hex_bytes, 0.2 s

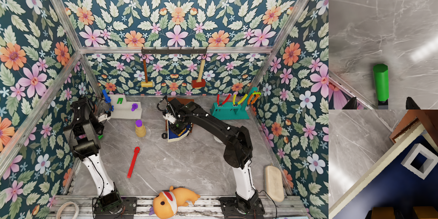R 60 762 473, -18 97 18, 69 0 72, 20. L -413 816 504, -1 100 0, 78 0 -63, 52. Camera 889, 0 77 64, 100 1 0

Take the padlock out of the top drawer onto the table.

81E77C7BB800800800FFF800800800800800800738
